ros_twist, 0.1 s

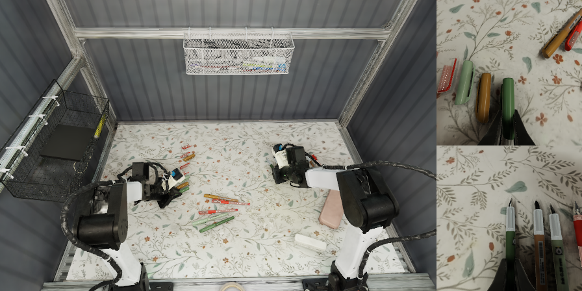R 441 -191 15, 60 23 -77, 33 -94 -3, 10. L 344 217 21, 35 -63 -69, -87 -49 1, 14. Camera -134 61 877, 64 -1 -77, -2 -100 -1

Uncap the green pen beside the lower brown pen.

right_twist: {linear: {x: -0.002, y: 0.004, z: 0.001}, angular: {x: 0.03, y: 0.00, z: 0.00}}
right_gripper: {position: 0.000}
left_twist: {linear: {x: 0.002, y: 0.000, z: 0.034}, angular: {x: -0.01, y: -0.03, z: -0.06}}
left_gripper: {position: 0.026}
